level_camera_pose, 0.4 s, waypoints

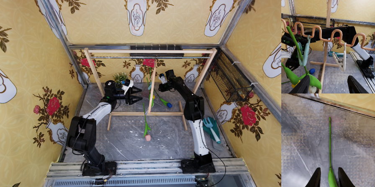R 183 795 713, -31 84 44, 90 12 41, 29. L -1 587 482, 100 1 5, 5 -9 -99, 65. Camera 894, 0 77 64, 100 -1 0
R546699428469584544590512541029 L500647370600501505505491401065

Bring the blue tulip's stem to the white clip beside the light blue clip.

R544705428471588538591512541030 L500647370600501505506491401066
